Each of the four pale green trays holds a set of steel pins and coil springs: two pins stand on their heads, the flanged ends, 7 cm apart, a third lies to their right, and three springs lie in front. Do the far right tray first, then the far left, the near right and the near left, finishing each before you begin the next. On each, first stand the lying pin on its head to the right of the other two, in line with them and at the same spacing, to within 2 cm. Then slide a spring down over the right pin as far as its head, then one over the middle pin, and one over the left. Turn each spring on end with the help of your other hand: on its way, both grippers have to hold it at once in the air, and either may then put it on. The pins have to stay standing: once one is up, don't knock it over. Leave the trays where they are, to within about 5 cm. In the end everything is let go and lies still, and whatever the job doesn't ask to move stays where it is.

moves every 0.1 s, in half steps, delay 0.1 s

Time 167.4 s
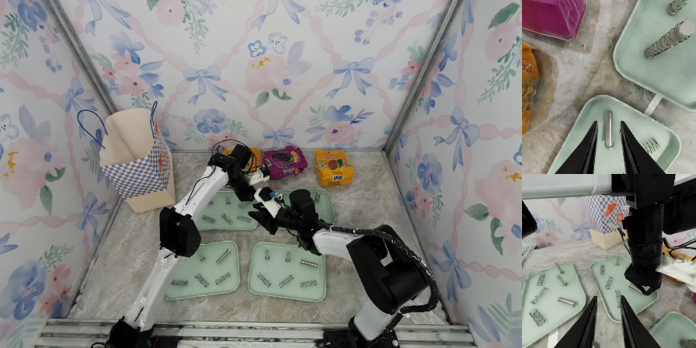C549 R486682367414527543545502589031 L483710400530594516549499413030

L505546503
L504542501
L502536499
L502528499
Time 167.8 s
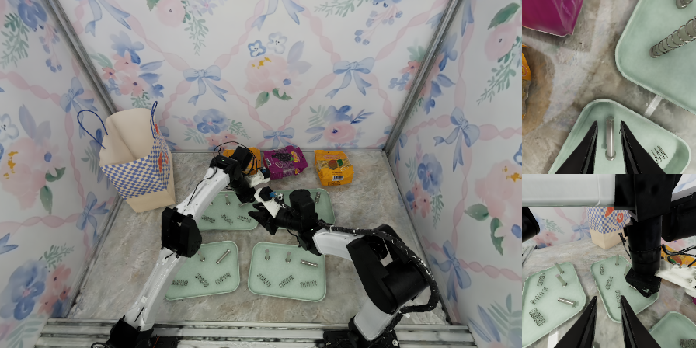C549 R486682367414527543545502589031 L483714400529594515549499413030

L502520499
L505512503
L504512501
L502512501
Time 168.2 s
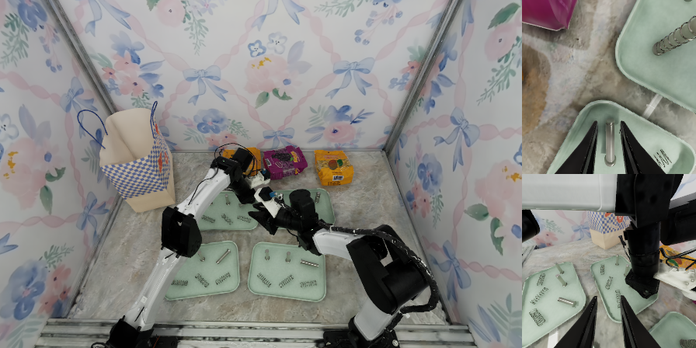C549 R486682367414527543545502589031 L483715400529595515549499413030

L502510499
L501510498
L501508498
L501506496
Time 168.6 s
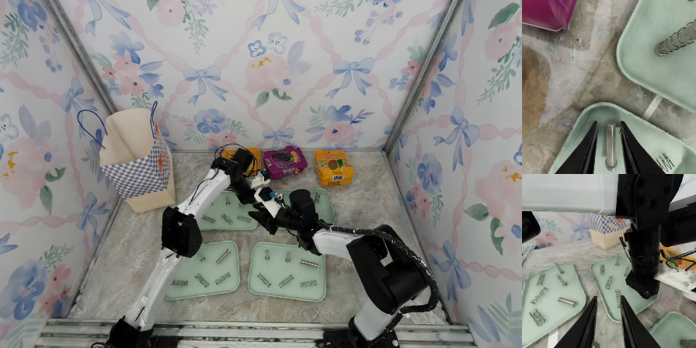C549 R486682367414527543545502589031 L483716400529594515549499413030

L501504498
L499504498
hold
hold
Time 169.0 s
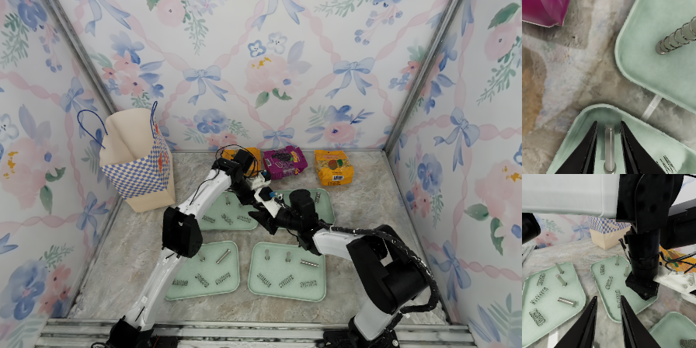C549 R486682367414527543545502589031 L484717400529595514549498413030

hold
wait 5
L500498500500500500470
L498498501500500500470
L500498500499500498488
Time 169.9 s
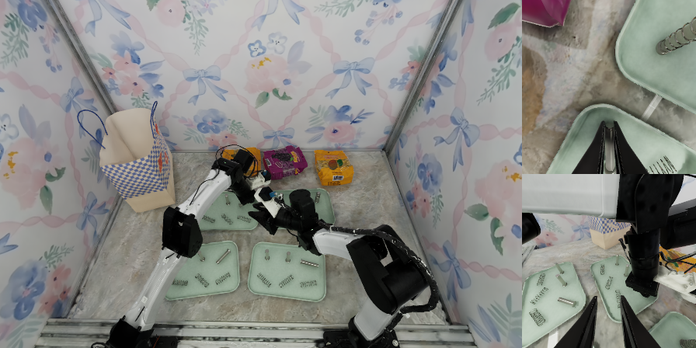C549 R486682367414527543545502589030 L484717400529595515549499413011

L500498500499500498489
L499498498500500500489
hold
R499500498463510517500 L493474492
R499500498425522537500 L489452483
R500500500395530553500 L484432475499498498490
R500500500378536560500 L484412474501496496490
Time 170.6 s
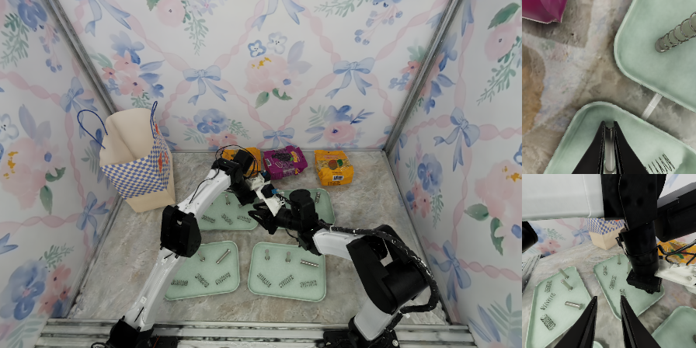C549 R486682367414527543549522585030 L483717398528595513549497413011

R500500500369538564500 L488396481503480489490
R499500498365540566500 L492388486505466482490
R499500498364540568500 L493390490506456477490
R502500499362540569500 L496394495505450474490
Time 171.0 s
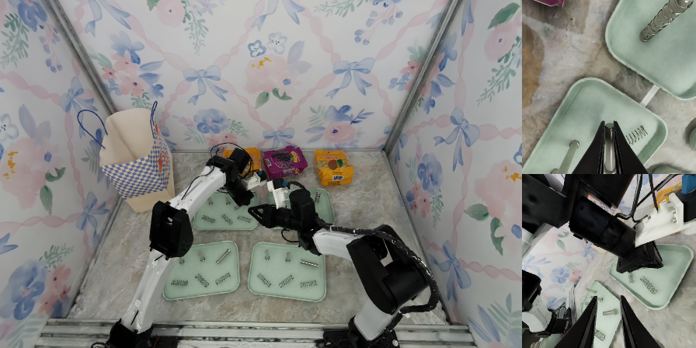C549 R486682367414527543546577544030 L479709392527596511557493418011

R502500499400530549500 L498400499506446471490
R499500498438518531500 L498404499504446472490
R499500498467508516500 L494404495504444472490
R500500500483504507500 L493402498504444472490
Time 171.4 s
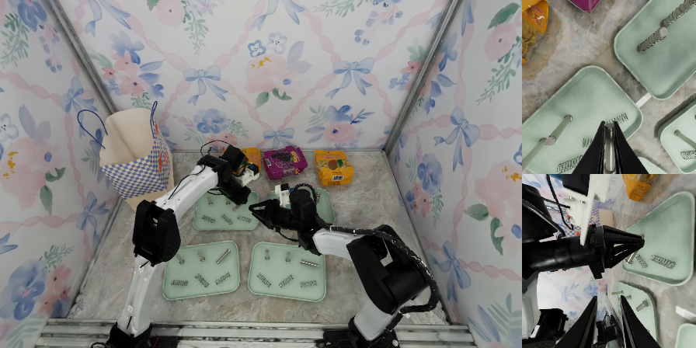C549 R486682367414528543529596497030 L478700388531594516574486435011

R499500498491502505500 L496418501506458477490
R490496503498500509500 L495422504508462477490
R483494507503500511500 L492430502506464479490
R478490509508500512500 L491434497504466480490
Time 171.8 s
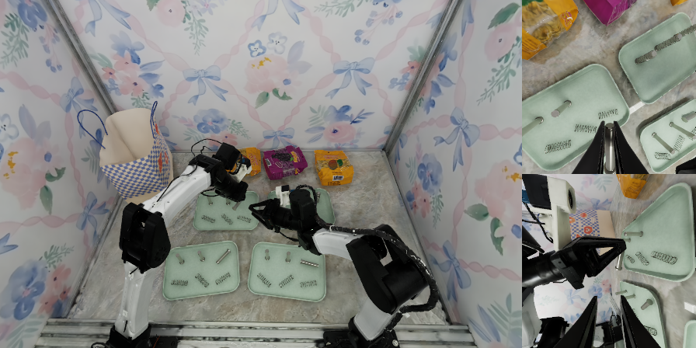C549 R485682368414527543526596491030 L477693386534592521586479452011

R481484506510500512500 L493436506507474483490
R478476504512498511500 L494436508510478484490
R479474506514500511500 L493442506511480486490
R479478506512500511500 L492444502509480487490
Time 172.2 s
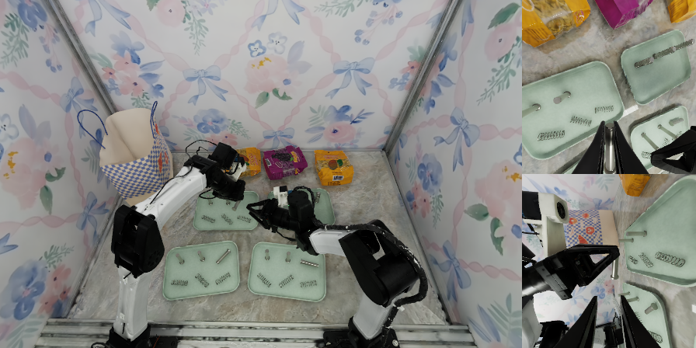C549 R483683369413523543522597491030 L476690385535591524590475464011

R479480506512500511500 L490442503509480487490
R479478506512500511500 L491440505511480486490
R480478508512500511500 L491442505511480488490
R485478505511500507500 L492448507512484490490
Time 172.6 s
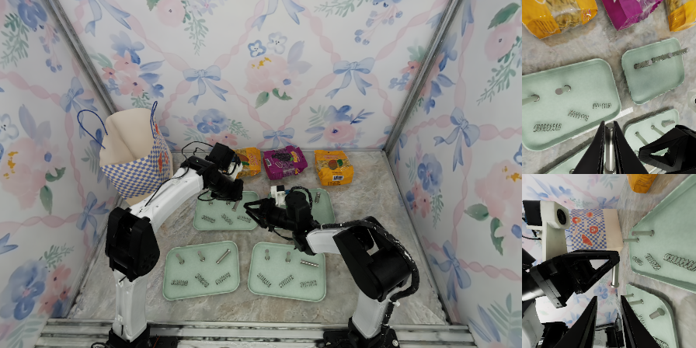C549 R481682369411519543517598493030 L475687383536590525592471472011

R489482503510500505500 L495452512512490492490
R494484502509500503500 L495458512513494494490
R494486500509502502500 L495460512513496494490
R494490500507500502500 L495460512513496494490
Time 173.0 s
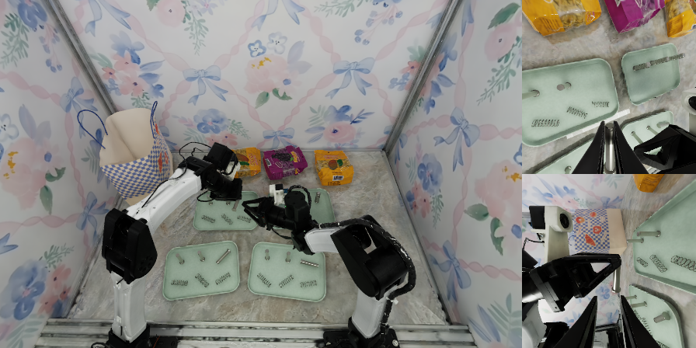C549 R480681370411516543515599495030 L475686383536589526592469477011

R494490500507500502500 L495460512513496496490
R496492499507500502500 L497460511511498497490
R498494501 L497474509508498498490
L498488507
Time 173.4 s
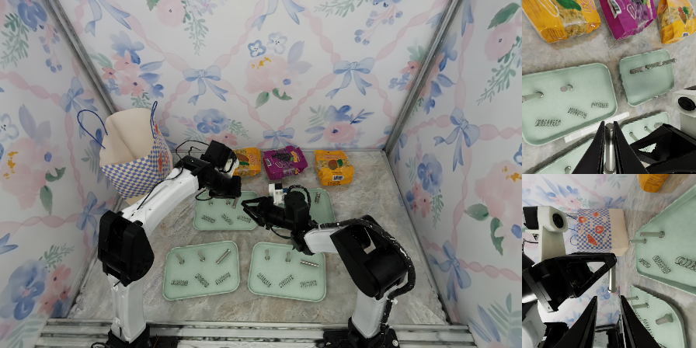C549 R479680370411514543514599497030 L475682383538588530592469476011

L500496506
L501496504
R500504500 L503498503
L503498503
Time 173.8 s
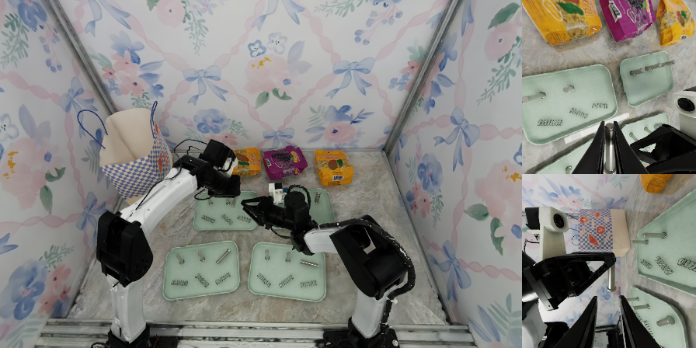C549 R479679370411513543514599498030 L474681384538587531592469477011

hold
hold
L502506499
L501508498
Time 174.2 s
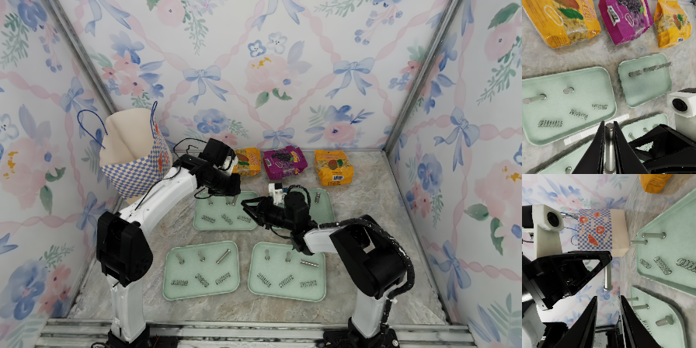C549 R479679370411514543514599498030 L474680384538587532592468476011

L501508498
L501508498
R483504505 L499508498
R469508509 L499508498
R462508513 L499508498
R472504511 L499508498
R481498512 L499506498
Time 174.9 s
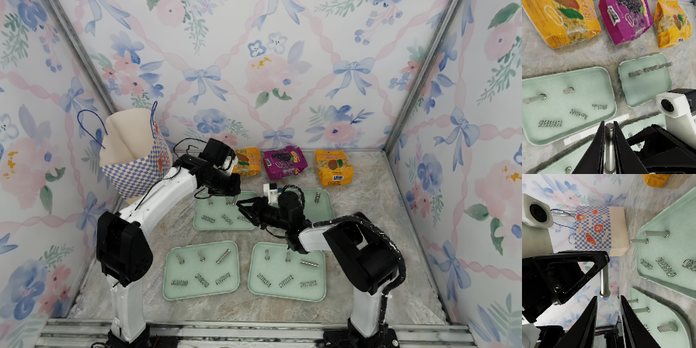C549 R474681371411514542515599498030 L474680384538587532592468476011

R483496513 L499508498
R483496513 L499506498
R483498511 L499506498
R484500511 L499506498
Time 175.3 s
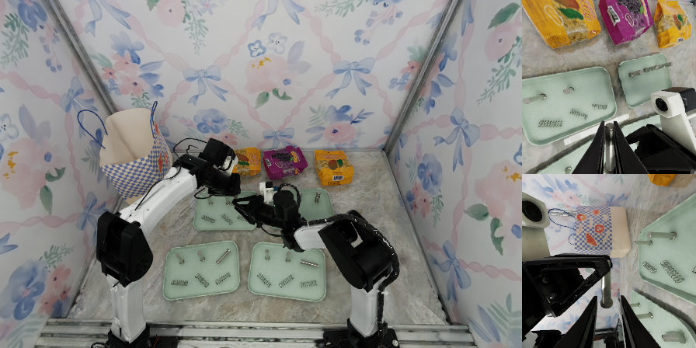C549 R471681373411514543515599499030 L474680384538587532592468476011

R484502511 L499506498
R488504510 L499506498
R493506506 L499506498
R499506502 L499506498
